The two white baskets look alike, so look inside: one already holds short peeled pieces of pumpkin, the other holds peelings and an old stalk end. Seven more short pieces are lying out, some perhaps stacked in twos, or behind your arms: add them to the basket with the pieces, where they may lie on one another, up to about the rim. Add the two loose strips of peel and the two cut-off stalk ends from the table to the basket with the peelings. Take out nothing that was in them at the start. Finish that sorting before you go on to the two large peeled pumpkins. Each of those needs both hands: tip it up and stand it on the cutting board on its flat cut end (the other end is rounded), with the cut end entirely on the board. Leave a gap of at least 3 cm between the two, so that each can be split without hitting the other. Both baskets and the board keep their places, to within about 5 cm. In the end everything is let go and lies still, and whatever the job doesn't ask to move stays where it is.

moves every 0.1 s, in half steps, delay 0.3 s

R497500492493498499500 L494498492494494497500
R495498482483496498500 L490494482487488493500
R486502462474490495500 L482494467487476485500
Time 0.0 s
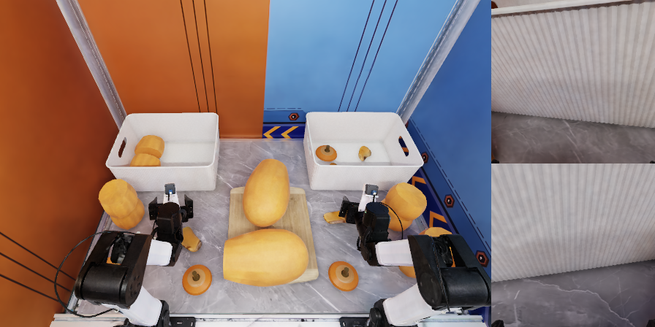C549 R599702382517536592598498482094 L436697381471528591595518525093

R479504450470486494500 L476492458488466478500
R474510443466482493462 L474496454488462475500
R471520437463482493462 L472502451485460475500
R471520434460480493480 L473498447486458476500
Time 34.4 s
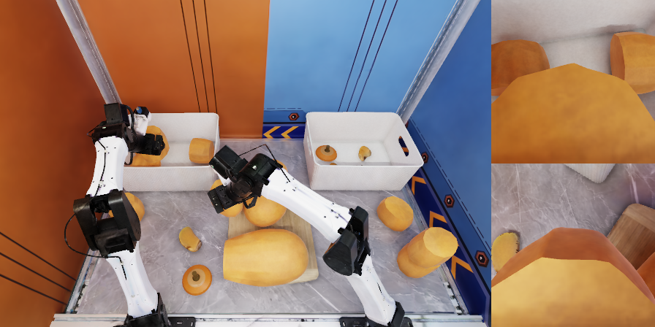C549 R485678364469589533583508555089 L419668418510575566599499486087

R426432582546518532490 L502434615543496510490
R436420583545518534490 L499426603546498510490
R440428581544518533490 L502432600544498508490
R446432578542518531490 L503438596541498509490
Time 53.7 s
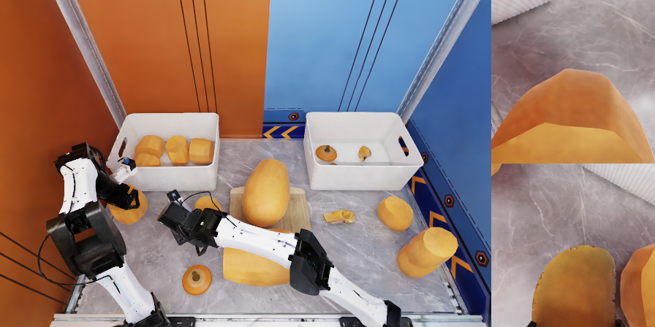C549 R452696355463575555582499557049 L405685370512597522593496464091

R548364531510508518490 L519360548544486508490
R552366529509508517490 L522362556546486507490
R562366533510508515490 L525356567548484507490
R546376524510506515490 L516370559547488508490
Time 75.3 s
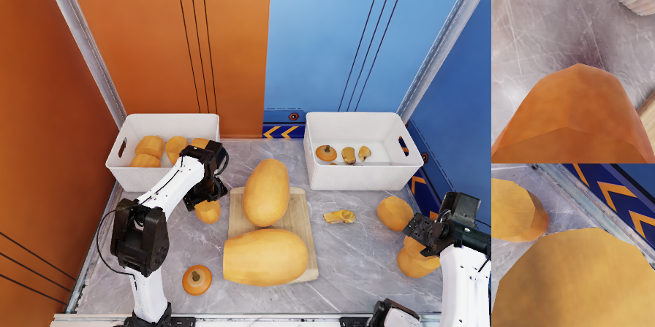C549 R628679334539584537571499429089 L467691372487599511585505553087

R449420554524486492490 L466356534538516506490
R465426552525490494490 L471372528537512504490
R465428549527492495490 L469376536540512504490
R459428549527490495490 L465378544541514506490
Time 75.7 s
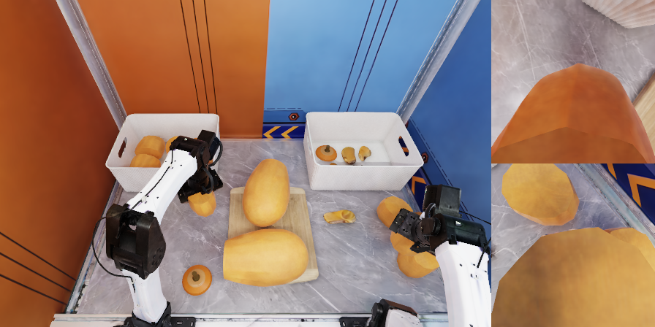C549 R616676337531586540579499439089 L463679374487598516588504548087

R441426554527484498490 L461366556544516506490
R456428552527490498490 L471380552543512504490
R456426552528492499490 L469392562541514506490
R448426550528490499490 L470410570538516509490
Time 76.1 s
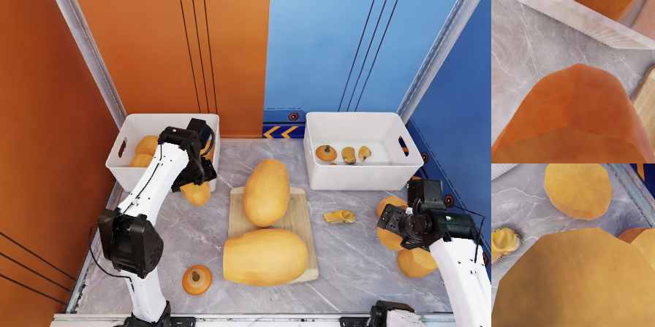C549 R607674340526587543585500448089 L459670378487596524591501542087

R434424553530484500490 L465408585541516509490
R449428548530490500490 L474416574540512507490
R451428550530492500490 L476414579541514506490
R442428550528490502490 L476410587544516506490
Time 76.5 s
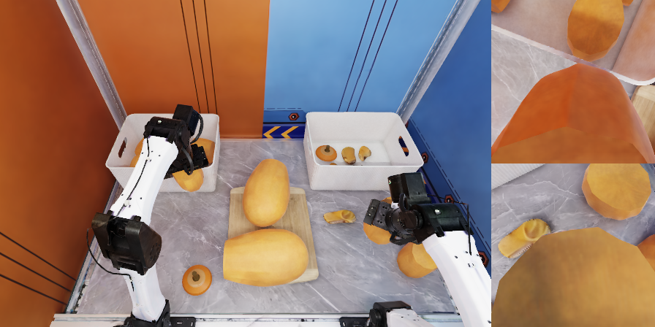C549 R597672344519587546591502458089 L454661385488593534593499536087

R428424556530486503490 L469406603548518507490
R441426551531490505490 L475410589547514506490
R442426550531492505490 L473416590547514506490
R435424552533490506490 L475416594547516506490
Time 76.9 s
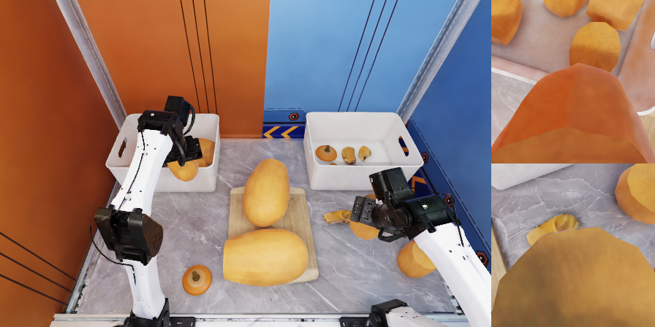C549 R586670346513587548595503468089 L449658393487591539595500530087

R420420556533488506490 L470414609550518505490
R432424552531490507490 L475414600550516505490
R431424553533492509490 L473426593547516506490
R428422553536492509490 L473434587543518504490
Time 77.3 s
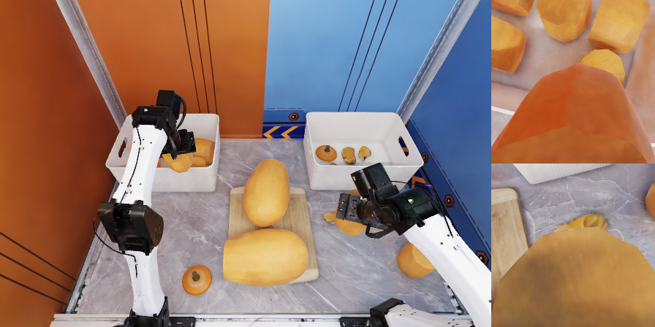C549 R576668349508587550597504478089 L444658401488589544597502524087

R414420557536488509490 L471440596541520506490
R425420553534490510490 L475434589543516504490
R424420555534492513490 L474448577537514504490
R420418554536492514490 L478458562530514503490
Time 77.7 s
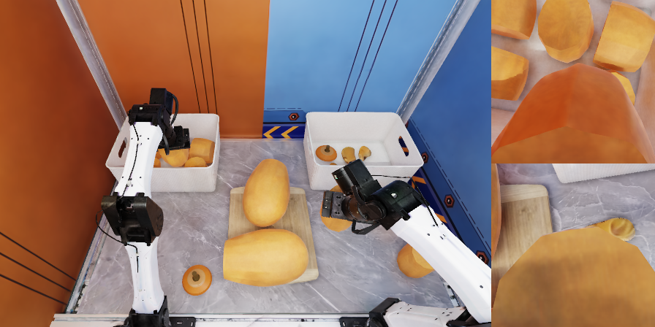C549 R565666351503586551599504488089 L438662410490588546599502517087

R407416555537490513490 L475468562527516503490
R417420551536492514490 L479460557528512502490
R415418552536492517490 L480470545523512502490
R415416552536492517490 L483474536518510501490
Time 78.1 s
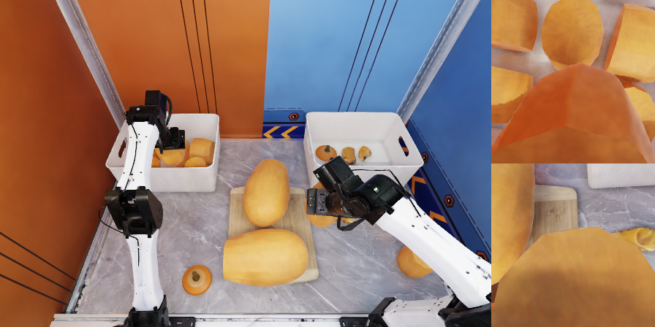C549 R556665353499586552600504496089 L434668415491589545599504512087

R401414553537490516490 L484482529513512501490
R412416550536492517490 L490476529516510501490
R410418550536492517490 L490476526514508500490
R410418550536492517490 L491474522514506500490
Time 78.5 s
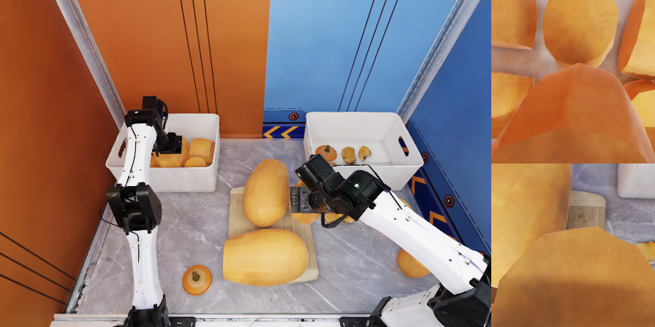C549 R543663355493584553600504506089 L429678417493592539600504507087

R398414550536488517490 L491480522511506500490
R412416547535490519490 L492474523514504500490
R409418544535490519490 L500480530516504501490
R405420543536490520490 L507480537518504501490
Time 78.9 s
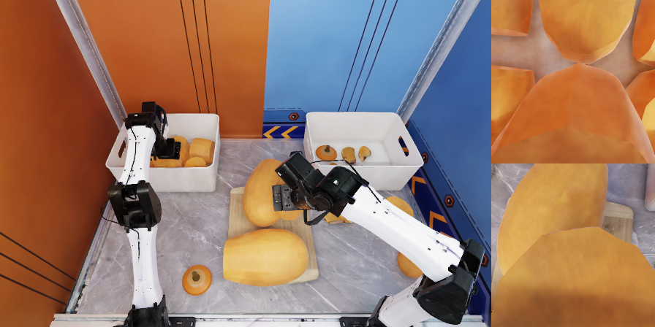C549 R531663357489583555599504514089 L427685416495595531600504504087

R394420546536488520490 L511488541520506499490
R405422543533490520490 L513488542520504499490
R404426544532490522490 L516496545520504499490
R402428543532490522490 L518496545520504499490
